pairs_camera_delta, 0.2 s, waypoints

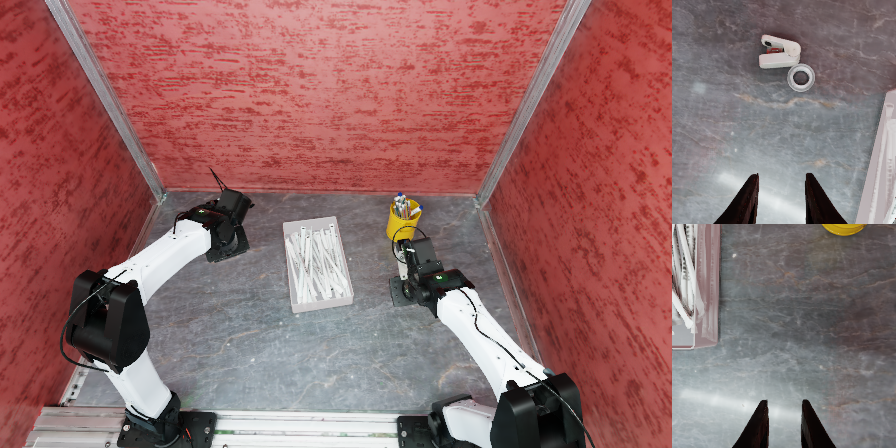R 165 162 850, -10 19 98, 98 -14 13, 21. L -284 67 913, -21 24 95, 91 -30 27, 32. Camera 894, 1 -63 -78

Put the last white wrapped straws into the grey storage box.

R: position x=+0 y=+0 z=+0 rotation rx=+0.3 ry=+0.2 rz=-0.1 grip=+1 | L: position x=-16 y=+9 z=-1 rotation rx=-0.5 ry=-0.8 rz=-1.3 grip=+1
